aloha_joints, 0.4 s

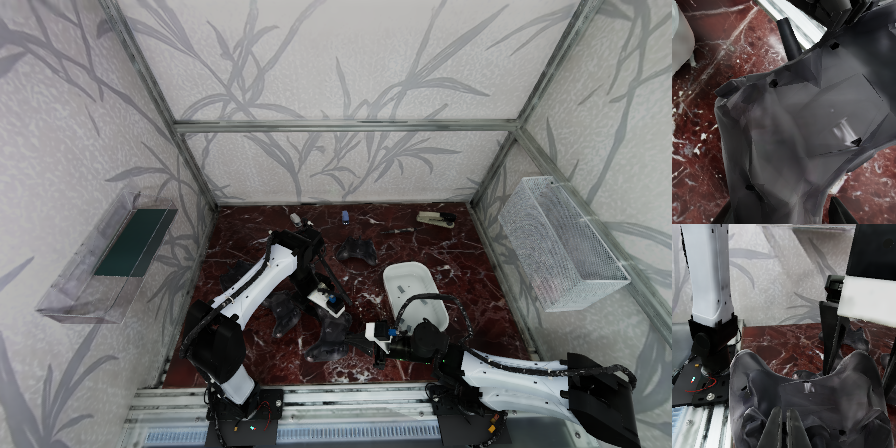R joints 62 61 16 40 -17 -3, 112 24 204, 17 98 -8, 98 -17 2, 2. L joints -29 97 85 -84 31 105, 199 88 175, -35 -40 -85, -74 68 -2, 52. Camera -82 64 912, 62 -2 -79, -2 -100 0
[-0.508, 1.699, 1.481, -1.472, 0.548, 1.828, 0.56, 1.087, 1.072, 0.279, 0.700, -0.304, -0.055, 0.02]

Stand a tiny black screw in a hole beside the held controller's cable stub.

[-0.508, 1.699, 1.481, -1.472, 0.549, 1.828, 0.12, 1.094, 1.081, 0.302, 0.685, -0.289, -0.049, 0.00]
